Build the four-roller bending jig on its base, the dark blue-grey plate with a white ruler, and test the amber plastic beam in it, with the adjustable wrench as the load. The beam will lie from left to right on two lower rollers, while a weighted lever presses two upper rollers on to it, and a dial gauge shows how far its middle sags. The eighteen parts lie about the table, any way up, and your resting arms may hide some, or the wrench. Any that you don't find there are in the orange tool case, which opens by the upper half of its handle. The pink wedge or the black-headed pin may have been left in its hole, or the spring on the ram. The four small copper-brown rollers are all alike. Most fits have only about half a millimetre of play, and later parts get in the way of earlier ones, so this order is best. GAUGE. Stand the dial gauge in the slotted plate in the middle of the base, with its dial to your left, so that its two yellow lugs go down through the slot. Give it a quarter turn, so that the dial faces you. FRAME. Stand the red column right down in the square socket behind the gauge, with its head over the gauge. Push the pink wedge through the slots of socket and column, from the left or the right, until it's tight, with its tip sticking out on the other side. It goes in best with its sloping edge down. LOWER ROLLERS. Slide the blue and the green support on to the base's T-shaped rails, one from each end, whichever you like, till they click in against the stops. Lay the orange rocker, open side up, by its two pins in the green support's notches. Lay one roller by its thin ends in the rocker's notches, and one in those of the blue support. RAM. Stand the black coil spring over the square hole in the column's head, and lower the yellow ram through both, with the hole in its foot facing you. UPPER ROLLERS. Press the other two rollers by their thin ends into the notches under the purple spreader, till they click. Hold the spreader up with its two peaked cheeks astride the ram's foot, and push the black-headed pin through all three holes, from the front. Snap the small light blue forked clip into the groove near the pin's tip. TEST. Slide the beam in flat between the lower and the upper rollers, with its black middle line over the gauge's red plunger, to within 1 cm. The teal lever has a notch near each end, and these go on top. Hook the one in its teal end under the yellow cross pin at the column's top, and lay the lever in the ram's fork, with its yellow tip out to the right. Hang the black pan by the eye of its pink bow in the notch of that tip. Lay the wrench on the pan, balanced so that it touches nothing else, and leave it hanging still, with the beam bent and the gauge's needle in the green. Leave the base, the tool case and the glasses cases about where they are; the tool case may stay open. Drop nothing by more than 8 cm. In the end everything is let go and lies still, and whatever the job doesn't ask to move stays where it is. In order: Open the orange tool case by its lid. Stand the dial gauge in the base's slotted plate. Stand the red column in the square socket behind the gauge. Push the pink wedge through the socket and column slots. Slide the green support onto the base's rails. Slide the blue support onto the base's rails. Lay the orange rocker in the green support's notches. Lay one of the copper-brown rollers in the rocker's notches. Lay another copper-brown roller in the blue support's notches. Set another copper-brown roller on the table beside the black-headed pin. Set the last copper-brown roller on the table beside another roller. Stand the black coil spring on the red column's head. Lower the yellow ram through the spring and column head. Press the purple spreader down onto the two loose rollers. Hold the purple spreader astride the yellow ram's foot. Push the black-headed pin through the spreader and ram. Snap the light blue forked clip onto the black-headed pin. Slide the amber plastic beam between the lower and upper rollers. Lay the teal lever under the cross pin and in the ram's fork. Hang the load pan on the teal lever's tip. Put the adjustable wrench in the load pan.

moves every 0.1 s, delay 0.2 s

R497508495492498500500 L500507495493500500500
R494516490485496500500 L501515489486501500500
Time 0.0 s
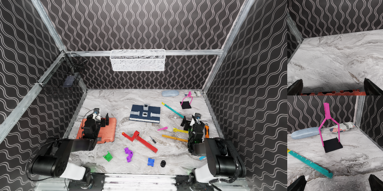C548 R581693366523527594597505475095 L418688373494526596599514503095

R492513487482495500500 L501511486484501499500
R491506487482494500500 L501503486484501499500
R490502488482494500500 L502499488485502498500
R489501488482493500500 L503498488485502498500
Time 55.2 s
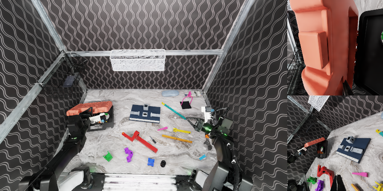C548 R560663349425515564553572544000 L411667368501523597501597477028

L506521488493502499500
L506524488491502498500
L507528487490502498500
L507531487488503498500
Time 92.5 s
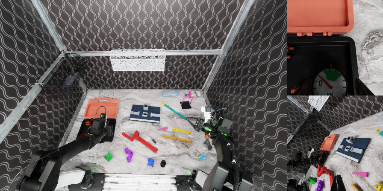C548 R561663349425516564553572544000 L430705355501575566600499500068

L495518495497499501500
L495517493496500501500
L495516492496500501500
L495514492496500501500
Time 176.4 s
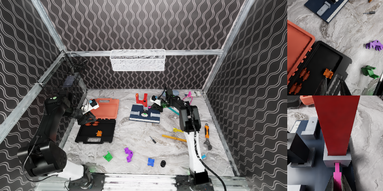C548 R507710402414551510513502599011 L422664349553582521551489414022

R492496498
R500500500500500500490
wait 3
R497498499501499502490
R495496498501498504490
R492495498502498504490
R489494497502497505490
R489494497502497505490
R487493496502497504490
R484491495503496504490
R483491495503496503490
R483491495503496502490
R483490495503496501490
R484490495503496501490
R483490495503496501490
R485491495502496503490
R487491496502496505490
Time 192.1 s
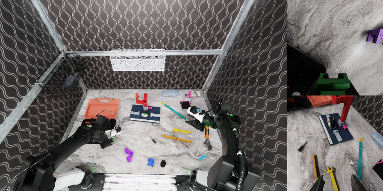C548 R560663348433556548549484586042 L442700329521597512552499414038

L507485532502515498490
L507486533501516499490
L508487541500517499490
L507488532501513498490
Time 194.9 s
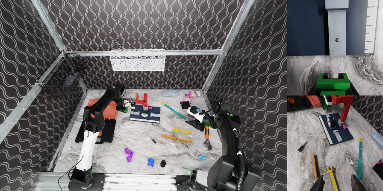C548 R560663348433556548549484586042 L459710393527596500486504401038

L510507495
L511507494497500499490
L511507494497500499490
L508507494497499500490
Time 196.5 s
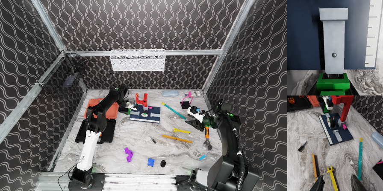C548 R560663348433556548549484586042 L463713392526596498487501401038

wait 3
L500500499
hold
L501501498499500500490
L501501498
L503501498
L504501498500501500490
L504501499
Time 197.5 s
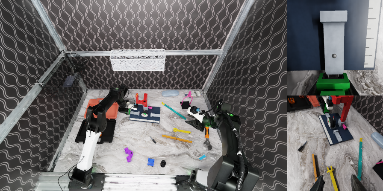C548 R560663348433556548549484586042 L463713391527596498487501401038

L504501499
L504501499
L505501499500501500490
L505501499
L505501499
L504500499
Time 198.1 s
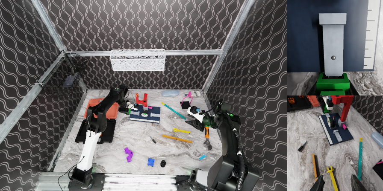C548 R560663348433556548549484586042 L464713391527596497487501401038

L502500500
hold
hold
L503499500500501499490
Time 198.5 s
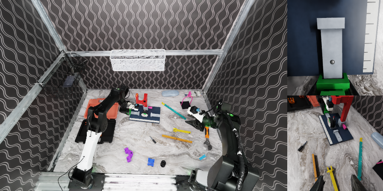C548 R560663348433556548549484586042 L465713391527596497486501401038

L506499500
L506499499
L509498499501501498490
L510498499501500497490
L511498499501500497490
L511498499500500497490
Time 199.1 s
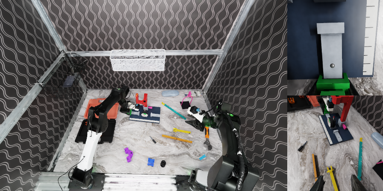C548 R560663348433556548549484586042 L466713391527596497485501401038

L512498498500500496490
L514498498500500496490
L511497499501500497490
L512497499501500497490
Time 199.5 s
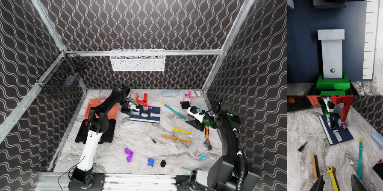C548 R560663348433556548549484586042 L468713390528596497486501401038

L512498498501500497490
L510498499
L508498499
L507498498
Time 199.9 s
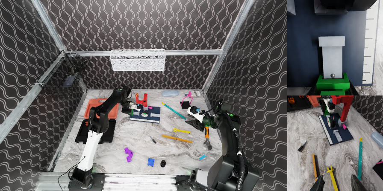C548 R560663348433556548549484586042 L470713390528596497486501401038

L507498498
L507498498
L506498498
L505498498
L504498498
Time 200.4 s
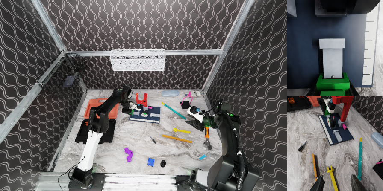C548 R560663348433556548549484586042 L470713390529596497487501401038

L504498498
L504498498
L502498499
L499498501500500500490
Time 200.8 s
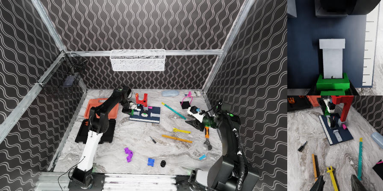C548 R560663348433556548549484586042 L470713390529596497487501401038

L499498501500500500531
L499497501500500500531
L499498501500500500528
L494499502
L490499505501498503500
L488499505501498503500
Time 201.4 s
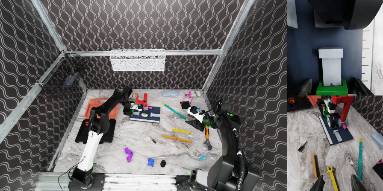C548 R560663348433556548549484586042 L474713389532595497485501401068

L489499504501498503500
L486498504500499503500
L484497504500499503500
L481494503
L480494501
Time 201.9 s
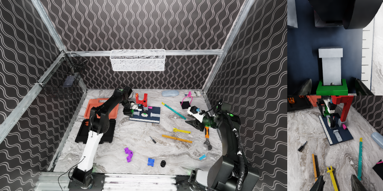C548 R560663348433556548549484586042 L472712390531595497486502401068

L477490500
L474486500500502502500
L472481501501503500500
L472476502502503499500
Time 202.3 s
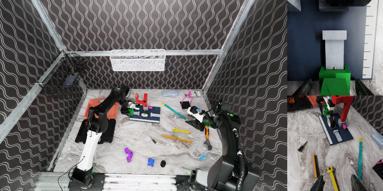C548 R560663348433556548549485586042 L466712391531595496488500401068

L480474505503503493491
L489474505504503488491
L500478504503503481478
L508484502502504476483
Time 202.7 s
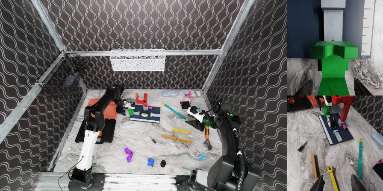C548 R560663348433556548549485586042 L458710392533594495489499401060

L512492499501504474476
L514496498500504473485
L513497498500503474491
L513495501501502475500
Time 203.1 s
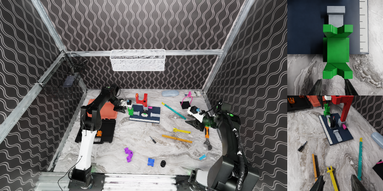C548 R560663348433556548549485586042 L458710392551586493488499401029

L511496500501502481500
L510499499500502486500
L510502497500502489500
L511505495499502492500
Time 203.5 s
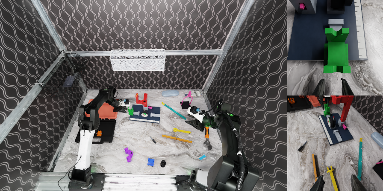C548 R560663348433556548549485586042 L460709393566575494489502401027

L510507493498502494500
L508504495499502496500
L507503496499502496500
L505503496499502497500
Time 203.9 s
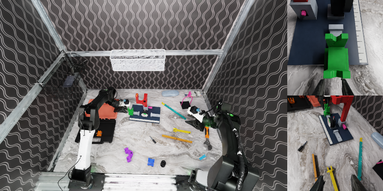C548 R560663348433556548549485586042 L461709393569572493488502401027

L504504496498501497500
L504504496498502497500
L504504496498502497500
L504504496499501498500
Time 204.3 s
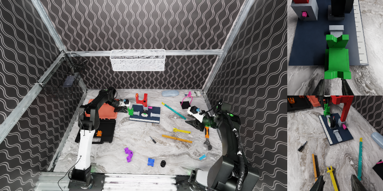C548 R560663348433556548549485586042 L461709393569572493488502401027

L502504496
L502504497
L501502499
hold
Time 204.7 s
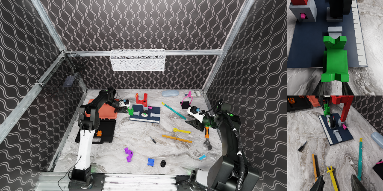C548 R560663348433556548549485586042 L462710392571570492488501401027

hold
hold
L502501499
L502502499
L504501498499500500500
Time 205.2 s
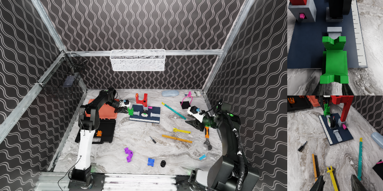C548 R560663348433556548549485586042 L462710392571570492487501401027

L505499499
L506498499
L507498499499500499500
L508497498
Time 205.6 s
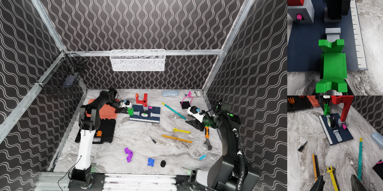C548 R560663348433556548549485586042 L464711391571570491486501401027

L510496498499500498500
L510496498
L511496497
L511496497498500498500
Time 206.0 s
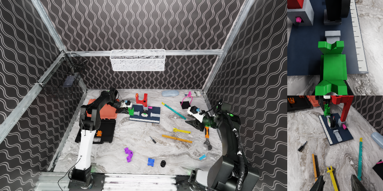C548 R560663348433556548549485586042 L466711391571570491485502401027

L511495497498500497500
L512493498499500497500
L510494498
L511494499
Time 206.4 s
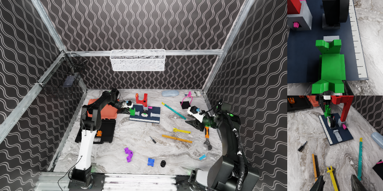C548 R560663348433556548549485586042 L468711390572569490485501401027

L512495498
L511494499
L512494498
L513493498
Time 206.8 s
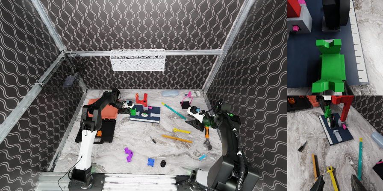C548 R560663348433556548549485586042 L469711390572569490485501401027

L511493498
L512493498
L513492498
L511492498
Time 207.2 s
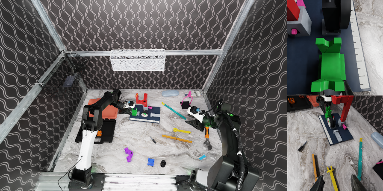C548 R560663348433556548549485586042 L472711390572568489485501401027

L512491498
L512491498
L511491498
L512491498
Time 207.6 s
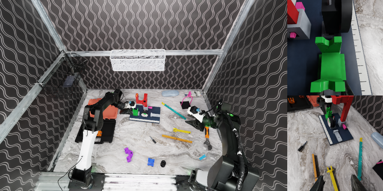C548 R560663348433556548549485586042 L473712389572568489485500401027

L514491497
L513490497
L513490496
L513489496
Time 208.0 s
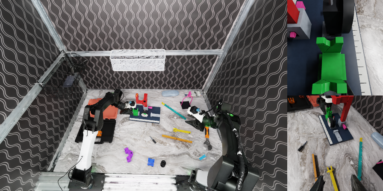C548 R560663348433556548549485586042 L473712389572568489487499401027

L513489496
L513489496
L513488496
L513489496
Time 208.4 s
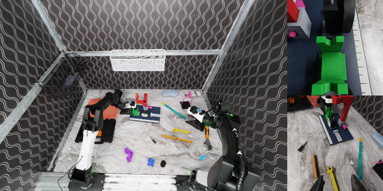C548 R560663348433556548549485586042 L473712389572568490487499401027

L513489496
R496503495498500498500 L501489499501501501500
R491506489495501496500 L490489502501500503500
R482510479493500494500 L482482501503498504500
R474510471493499492500 L475475499504497504500
R478507474494500492500 L473474498504496504500
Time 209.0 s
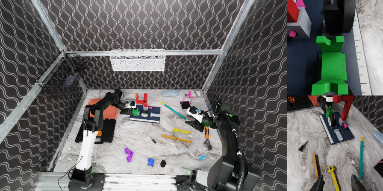C548 R558665346434559546548487587042 L473712389572568490487499401027

R479508475494501492505 L466466490503494505500
R479512474493501492505 L459461483501491505500
R477516472493501492500 L455460478500489505500
R478515474494502492500 L457460482504488505500
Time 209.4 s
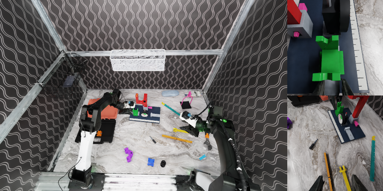C548 R548667337436566540544489589046 L468707386571570493489501401027

R479515477495502492500 L461465483504488506500
R480515480496503493500 L462469482504488506500
R487512487497504494500 L469476490504490506500
R487512488498504494505 L467476489504490505500
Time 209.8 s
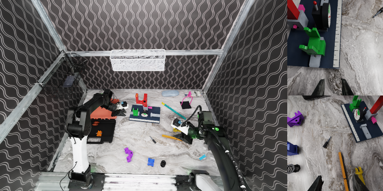C548 R538673327439573532539493592046 L458696376570571500499501400027

R484512488498504494506 L466476487503490506500
R479516483498502494500 L462473480502489506500
R486511489500504495500 L467475485503490506500
R486511491500504496500 L467475482502490506500
